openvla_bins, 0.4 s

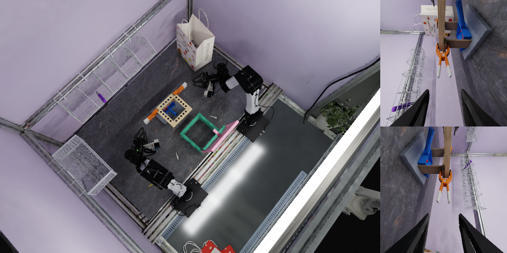R 26 -271 1505, -98 21 3, -8 -26 -96, 51. L -273 26 1422, 15 -92 35, -1 35 94, 53. Camera 1498, 0 -27 -96

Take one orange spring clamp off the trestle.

106 134 130 126 118 137 145 128 128 128 128 128 128 151
